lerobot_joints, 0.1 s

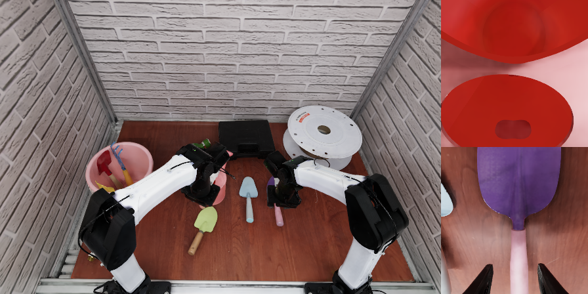R joints 29 103 67 -53 0 31, 282 -153 48, 1 1 -100, -5 -100 -1, 46. L joints -38 95 80 -72 -2 -12, 248 119 146, 6 0 -100, -43 -90 -3, 15. Camera -124 69 885, 63 -1 -78, 0 -100 2
{"right_j1.pos": 28.7, "right_j2.pos": 103.2, "right_j3.pos": 67.4, "right_j4.pos": -52.7, "right_j5.pos": -0.3, "right_j6.pos": 31.0, "right_grip.pos": 51, "left_j1.pos": -37.9, "left_j2.pos": 94.7, "left_j3.pos": 80.4, "left_j4.pos": -72.1, "left_j5.pos": -2.4, "left_j6.pos": -12.2, "left_grip.pos": 17}

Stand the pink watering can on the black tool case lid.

{"right_j1.pos": 33.9, "right_j2.pos": 87.7, "right_j3.pos": 61.2, "right_j4.pos": -45.8, "right_j5.pos": 3.8, "right_j6.pos": 40.9, "right_grip.pos": 43, "left_j1.pos": -33.6, "left_j2.pos": 98.8, "left_j3.pos": 87.0, "left_j4.pos": -69.5, "left_j5.pos": -1.0, "left_j6.pos": 20.0, "left_grip.pos": 0}
